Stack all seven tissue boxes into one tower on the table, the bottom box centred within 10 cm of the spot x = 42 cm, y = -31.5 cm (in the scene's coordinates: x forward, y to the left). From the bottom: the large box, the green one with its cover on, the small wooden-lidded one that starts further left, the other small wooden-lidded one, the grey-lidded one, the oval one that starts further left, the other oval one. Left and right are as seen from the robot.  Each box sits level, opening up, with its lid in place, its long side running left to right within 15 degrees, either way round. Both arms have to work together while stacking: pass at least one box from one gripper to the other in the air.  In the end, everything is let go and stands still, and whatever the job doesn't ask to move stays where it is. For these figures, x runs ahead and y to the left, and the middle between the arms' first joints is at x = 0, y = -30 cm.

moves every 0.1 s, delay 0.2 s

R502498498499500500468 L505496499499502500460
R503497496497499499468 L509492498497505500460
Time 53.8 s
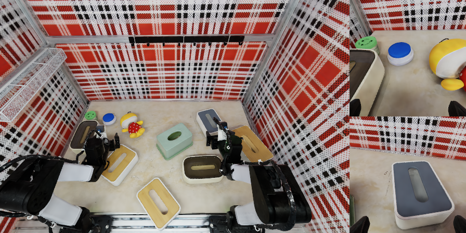C550 R552667368488530595599494514095 L406673365480532593598513517095

R508493493495498499483 L520485497495509501476
R511489491494497499500 L531477498493514501500
R512488490493496499500 L542477502491517501500
R510490491491495498500 L546481504489519502500
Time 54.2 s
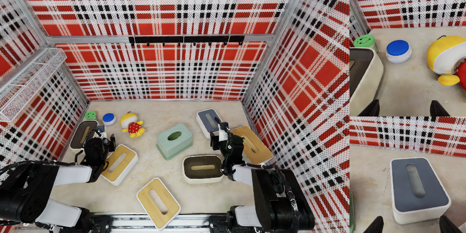C550 R554667366489533594599494514064 L408671363483535592598513513054

R505494492492494499500 L538491502488516502500
R505497491491494499500 L538497500487516503500
R507498490490494499500 L540496501487516503500
R508495491491494499500 L541491502490515503500
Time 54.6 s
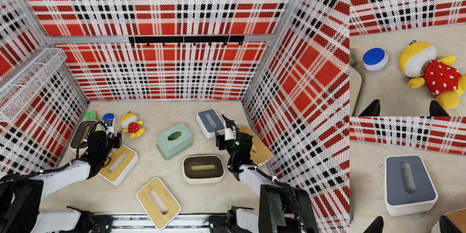C550 R559664363488540591599494516064 L421665365500544590599514494053

R509491491492494499500 L544489504491516503500
R508492490492493499500 L544493503489517503500
R507494490492493499500 L541497503489516503500
R508494489491493499500 L542498503489516503500
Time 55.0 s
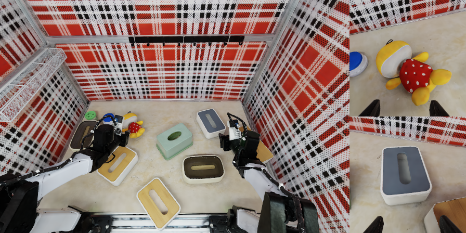C550 R563663361487547587598494518064 L433662366511551585597514479053

R508493489491492499500 L544498502489517504500
R508492489492493499500 L542497502489516503500
R508491488492493499500 L543494501490517503500
R508492487491492500500 L544494500489517503500
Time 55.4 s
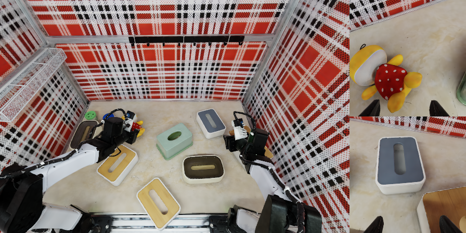C550 R568663358485555582598494521064 L446661368523560577592514462053

R508492488492493500500 L542495500490516503500
R509492488491493500500 L543495499489517504500
R508496487490492500500 L543495497489517504500
R509497486490493501500 L542494497489517504500
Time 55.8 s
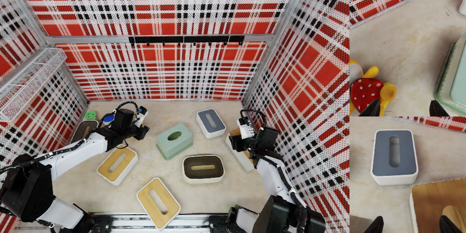C550 R574660355484562577597494525064 L461659369534568565583511446053

R510497486489493501500 L544494496489517504500
R508498486489493501500 L541496495489517504500
R507498487490493501500 L537498495489516504500
R502499489492493502500 L527501493491512503500
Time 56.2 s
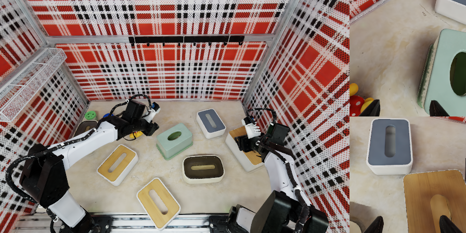C550 R579658352484569571596494527064 L473656371540573555575508434053

R501501490492493502500 L521504493492511503500
R500502493493494502500 L518506494492510503500
R501501495494495502500 L519505497493510502500
R501501495495496502500 L517505498494509502500
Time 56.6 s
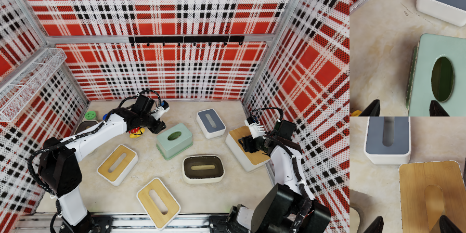C550 R582659350482575564595495531064 L481656371544578544567504426053

R501500496495496502500 L515504496495508502500
R501499497496497502500 L514503496496507501500
R501499497496497502500 L513502497497507501500
R501499497496497502500 L513502498497506501500
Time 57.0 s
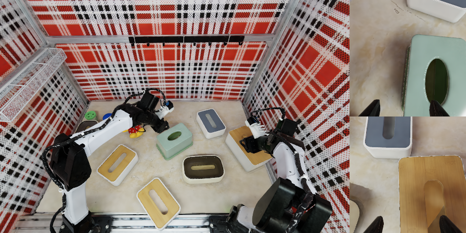C550 R584660349481578560594497534064 L485658371545581537562502422053

R502500497496498501500 L513501499497506501500
R501499498497498501500 L510501498497505500500
R500499498 L507500497498504500500
R500498498 L505500497498503500500
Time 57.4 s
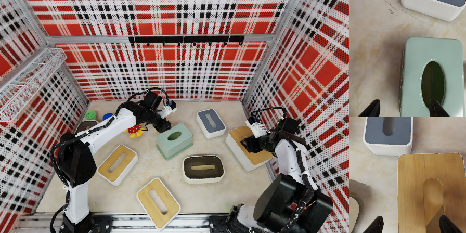C550 R585660349480580557593498536064 L488658371545583534559501419053

R500498499 L505499498
R500498499 L506499499
R499498499 L506499499
L505499499
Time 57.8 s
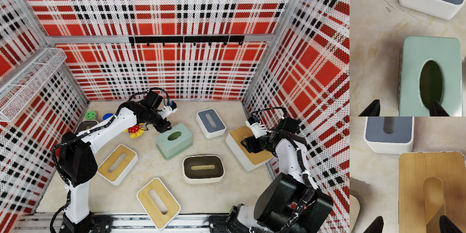C550 R585660348479580556593499537064 L488659371545583532558500419053

L503500499
hold
hold
hold
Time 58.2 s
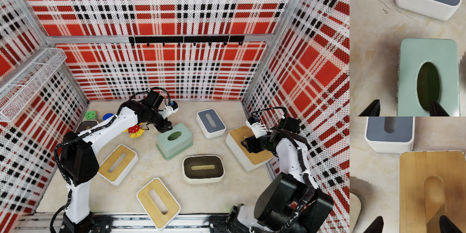C550 R585660348479581555593499537064 L490658371546583531557499418053

hold
R500508502 L502508502
R501517502 L504517503501501500500
R501530504 L508530506
R499539504 L510539507
R499538505501499501500 L510540506500502500500
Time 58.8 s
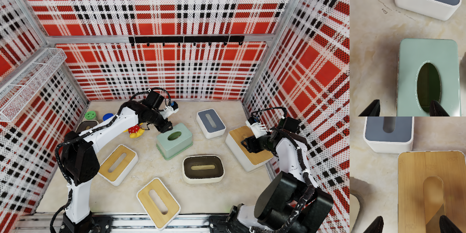C550 R585662348479581555593499537064 L490660371546583531556499417053

R498529510503499500500 L509534507
R497521513504499499500 L508524507
R496516512504499499500 L507516506
R495514510 L507515504
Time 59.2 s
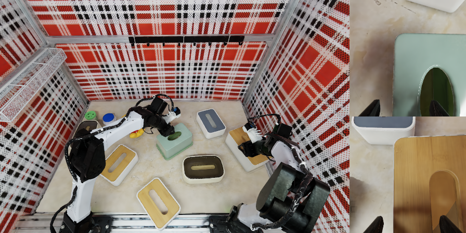C550 R585673349478581554593501537064 L493672373546584529555499416053

R494514508 L506515503
R494514507 L504517502
R493514505 L503516502
R493514504 L503514502
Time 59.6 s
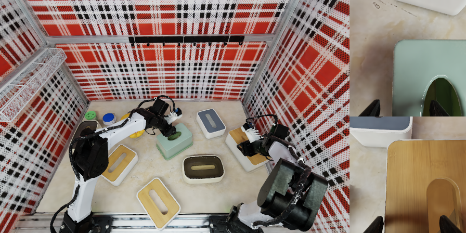C550 R585676352478580556593499538064 L495674374547583530554499416053

R493514504 L503514502
R494513503 L503512502
R495511501 L502510501
R495509500 L501507501
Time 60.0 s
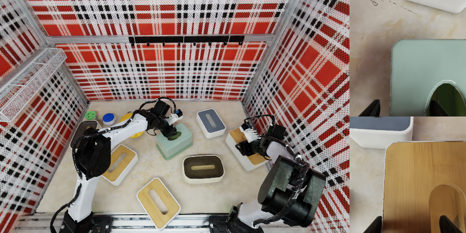C550 R585678354478580556592499538064 L496677375547583529554499416053

R495508499 L500505500
R495508498 L500505500
R495508497 L500505500
R495508497 L499505499
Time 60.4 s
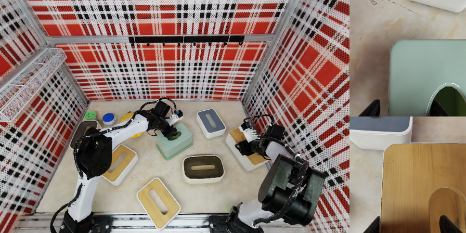C550 R585679354478579557593498538064 L496678375547583530554499416053

R496507498 L499504499
R498503500 L499503499
hold
hold
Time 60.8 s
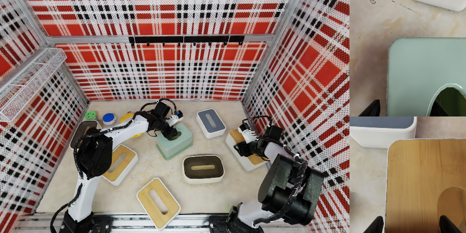C550 R583680354477580556593500538064 L496679375547583530554499416053

hold
hold
hold
R500500499500500500460 L499499500500499500460
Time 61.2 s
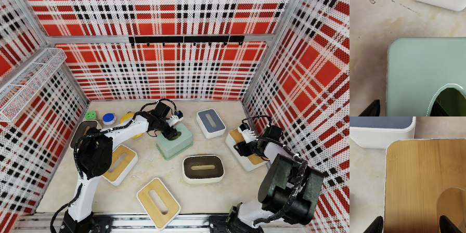C550 R583680354478580556593500537064 L496679375547583530554499416053

R500500499500500500460 L499499501500499500460
R500500499500500500460 L499499501500500500464
R500500499500500500460 L499499500500500500464
R500492499500500500460 L499491500500499500464
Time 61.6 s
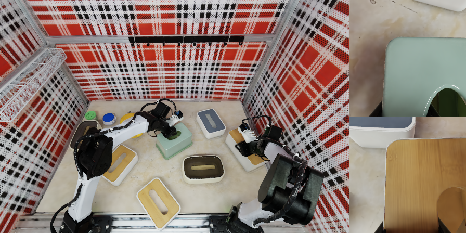C550 R583681354478580556593500537046 L496679375547583530554500416037

R500484499 L499483500
R500472499 L499472500
R500461499 L499460500
R493451492500496500490 L485445492501501499490
R487443487503492499490 L472435485502503498490
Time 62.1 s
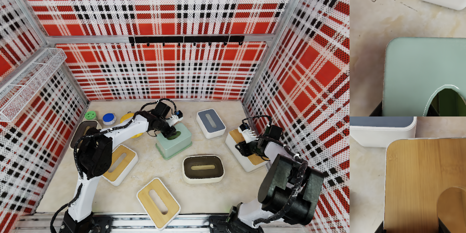C550 R583680353477581554593502537046 L496678375546584529555499416037

R481442486505488499490 L462437479502504498490
R475445487506486498490 L458438479503504497490
R471450490506484499490 L458447482504504496490
R475459494506486500490 L470463485503505497490
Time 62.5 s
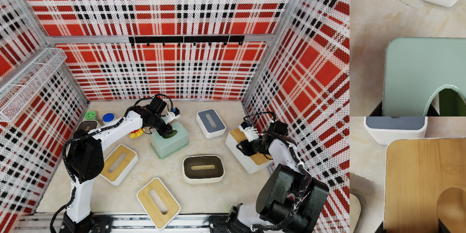C550 R580670347475583549591504540046 L489667370544585527554498416037

R473458496507485500490 L472469483502506497490
R470456497508484500490 L471469482502507497490
R464451498509482500490 L465466479502507497490
R470455500510485500490 L470464483503506497490
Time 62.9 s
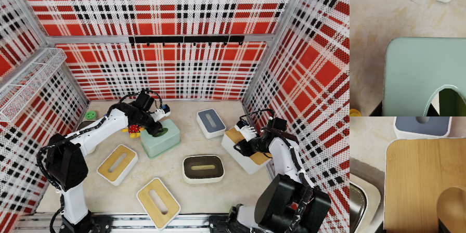C550 R572663343469585543586506550046 L478660366545585527554499416037

R468458502510485501490 L470463484504507496490
R465462504509484501490 L470465481504508496490
R460462506509482501490 L464469477502508497490
R468464507510485501490 L471471481502507497490
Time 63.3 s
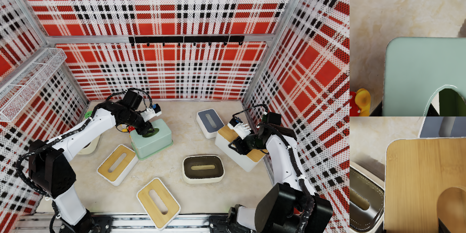C550 R563656342463584540578505562046 L468654362545585526551499414037

R468468512510486502490 L471470481503508496490
R465473515509486502490 L470471479502509496490
R458474519508484502490 L464471476502510496490
R466477518508487502490 L471473478502509497490
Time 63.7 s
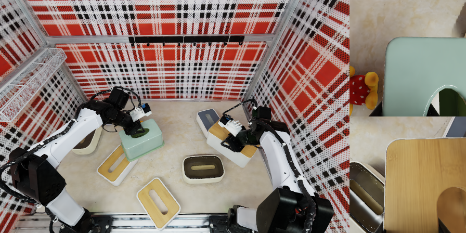C550 R553652343458584535568503573046 L457649358546585525549499413037

R468479520507489502490 L472473477502510497490
R467480521508489502490 L472473475501511496490
R461480525508487502490 L466471474501511496490
R469480523509489502490 L472470478503509496490
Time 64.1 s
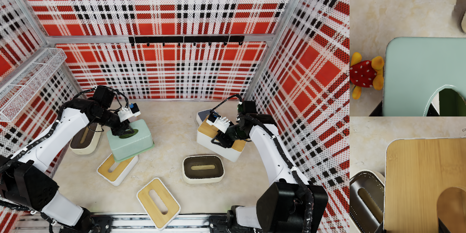C550 R542651346453584529557504582046 L447645354547585523545499411037

R469481523509490502490 L474465478505510496490
R467481523510489502490 L474463476505511495490
R460480524510486502490 L468462475504511495490
R465480522510488503490 L475467478504509495490
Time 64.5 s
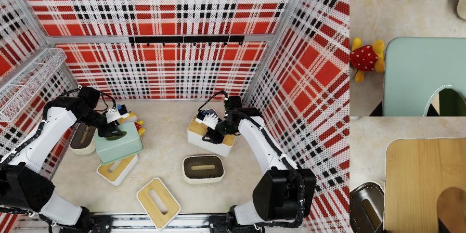C550 R531651349450584522547505588046 L435642350547586519541497409037

R465480519510488503490 L490474480503509495490
R462479516510486503490 L503480483502508495490
R455478515510483503490 L507481487503506495490
R450481511510481503490 L507481490503504495490
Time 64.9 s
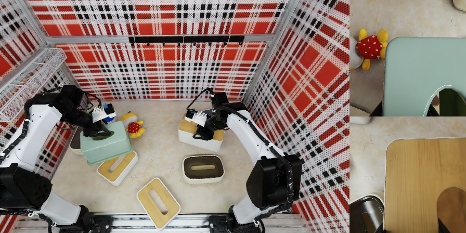C550 R520652353448584517536504593046 L426638347548586518537498407037

R452485505509481503490 L507481492504503495490
R454487501508482503490 L507481492504503495490
R456492499507483503490 L506483493504503495490
R457497498507483504490 L504487495503502497490
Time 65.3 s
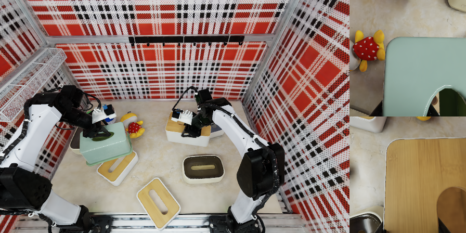C550 R506652354446584510519501598046 L426637346550585517535498406037

R458501496507484504490 L502494497
R469496501507488505490
R472500502507490507490 L498502501
R474507502507491507490 L498502501
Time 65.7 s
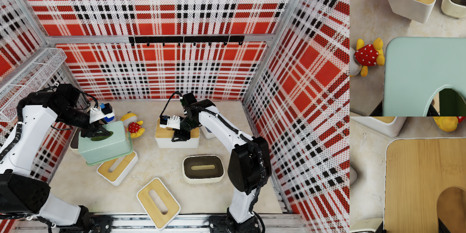C550 R494658350447585500504502600046 L428633344553583518532500405037

R473513500506491508490 L498502501
R473523497504491507490 L498502502
R475523496503492508490 L499502501
R480513500504494509490 L499502501
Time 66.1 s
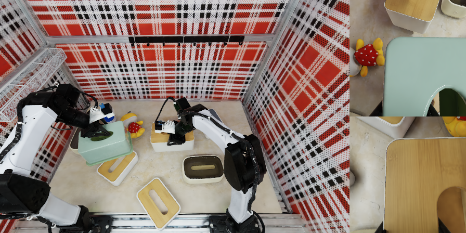C550 R489665348447584497498502600046 L428633344553583518532500405037

R482506503505495509490 L499502501
R483501506505496510490 L499502501
R482501505505496510490 L499502501
R484502503503496509490 L500502501
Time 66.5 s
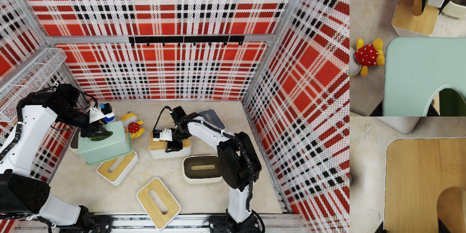C550 R486675346447584494494504600046 L428633344553583518532500405037

R485500502503496508490 L500502501
R486497503503497508490 L500502501
R488498503503497507490 L500502501
R490499502502497506490
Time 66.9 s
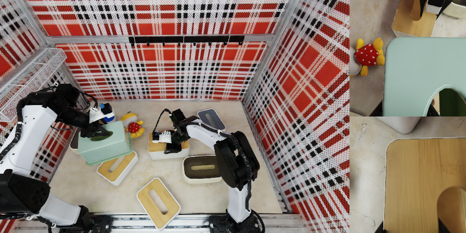C550 R484679346445583494493502600046 L428633344553583518533500405037

R491500501501497506490 L500502501
R492502500500497505490
R493501500500498504490
R494500499500498504490
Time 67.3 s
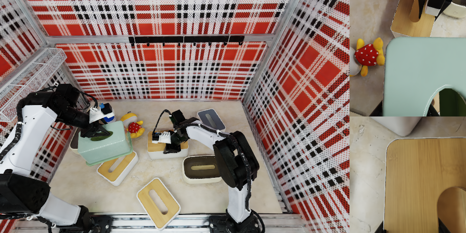C550 R483680346443582496492500600046 L428633344553583518533500405037

R495500499500498503490
R496499499500498502490
R496499500
R497499499
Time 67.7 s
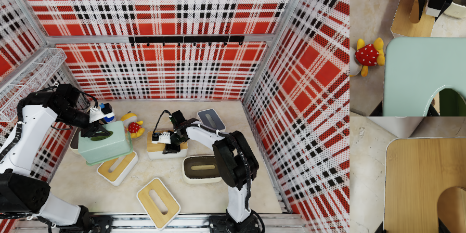C550 R482680346441581496492500600046 L428633344553583518533500405037

R497499500
R497499500
R497499500
R498498500
R498498500
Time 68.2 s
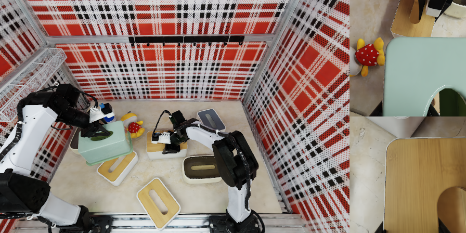C550 R482680346441580495491500600046 L428633344553583518533500405037

R498499500
hold
hold
hold
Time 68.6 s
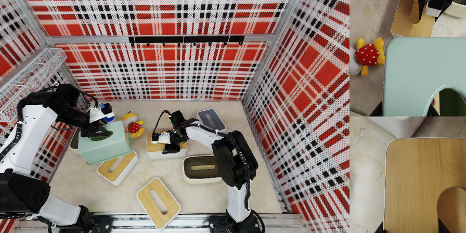C550 R482680346441580495491499600046 L428633344553583518533500405037

hold
R500499499500500501519
R499499498500500501519
R499499499500500501517
hold
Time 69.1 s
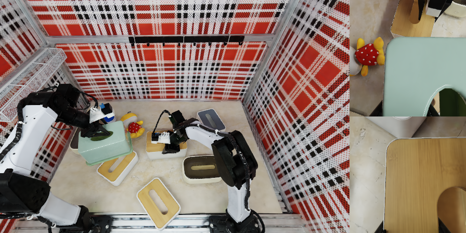C550 R481680346440580495490499600054 L428633344553583518533500405037

R506493501
R510486502
R516477503
R520467502
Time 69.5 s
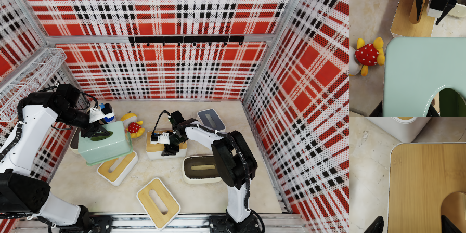C550 R481680345440580493489500599063 L428633344553583518533500405037

R526461507501508500500 L509501503500501499490
R530459509501514500500 L518503506500502499490
R534464513501519500500 L531505511500504499490
R537472516500523499500 L539506514500505500490
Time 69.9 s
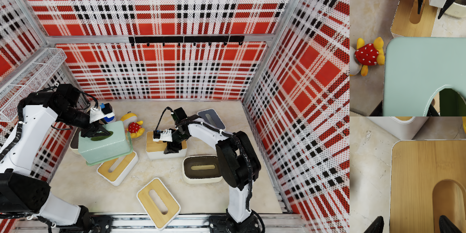C550 R485674347440580495491500600063 L428633344553583518533499405037

R535484515498521498500 L535505515501503500490
R537492516498522497500 L534501518502502500490
R538495519498522497500 L535497521504502499490
R537495519499522497500 L534495521505502499490
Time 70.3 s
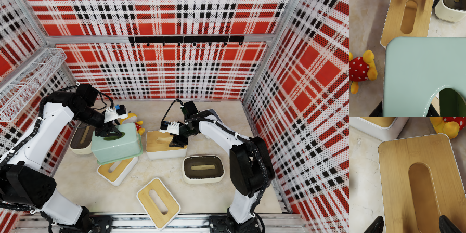C550 R493665352438578506507498600063 L440638346554584510526495404037

R538493523501523498500 L538497521505503499490
R538493524501523498500 L539498521505503499490
R536494523501522498500 L537497521505502499490
R537495525501523498500 L538497521505502499490
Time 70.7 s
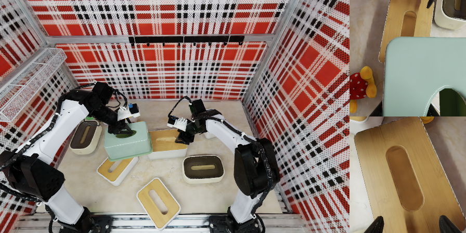C550 R501665357441579514525501597063 L451640351554584508522495403037

R537495525502523498500 L539497522505502499490
R536496523502522498500 L537496521505502498490
R537496523502523498500 L539498521505502498490
R538495524502524498500 L539499520504502498490
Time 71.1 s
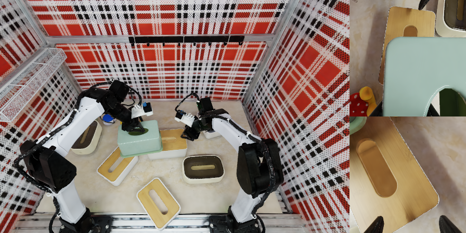C550 R511665365445580525544502590063 L465643356554584506517496402037

R536495523502523499500 L537498520505502498490
R538495525502524499500 L538500520505502498490
R540496526502525498500 L539502519504502499490
R537497524502523498500 L534501518504502499490
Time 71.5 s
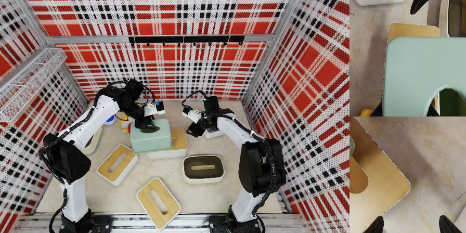C550 R519665371450580534559502581063 L477647361555584504514496401037

R540497527502525498500 L531506515504502499490
R544497531502526498500 L526512511502502499490
R539497528501523498500 L519508510503501499490
R538499530502523498500 L514504510504501498490
